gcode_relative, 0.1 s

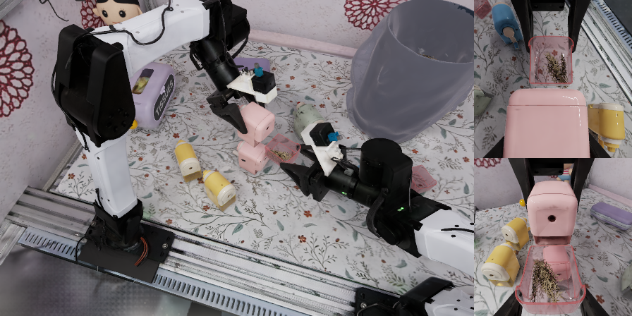R 213 -17 160, 39 86 -33, 91 -42 0, 54. L 267 90 189, -30 -59 -75, -90 43 1, 55. Camera -134 -5 695, 50 16 -85, 28 -96 -2

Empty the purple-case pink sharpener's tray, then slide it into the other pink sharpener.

T1 G91 G1 X0.9 Y-0.8 Z-0.4 A0.0 B0.0 C0.0 S33.0
T2 G91 G1 X1.2 Y0.0 Z-0.5 A-0.2 B0.3 C-0.3 S29.7
